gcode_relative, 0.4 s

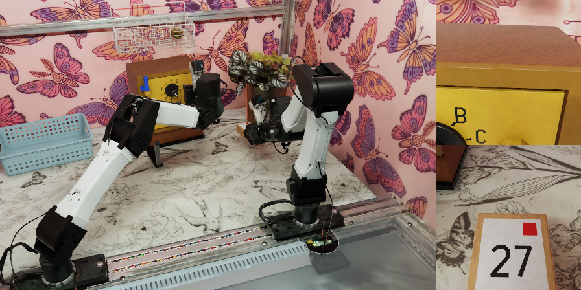R 366 -301 96, 88 15 -45, 17 -99 1, 48. L 496 -128 227, 99 13 2, 13 -99 3, 37. Camera -685 148 715, 82 -26 -51, -30 -95 0

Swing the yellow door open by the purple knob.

T1 G91 G1 X0.0 Y0.0 Z0.0 A0.0 B0.0 C0.0 S4.2
T2 G91 G1 X-0.3 Y-0.4 Z0.5 A-0.1 B-0.2 C-0.2 S36.4
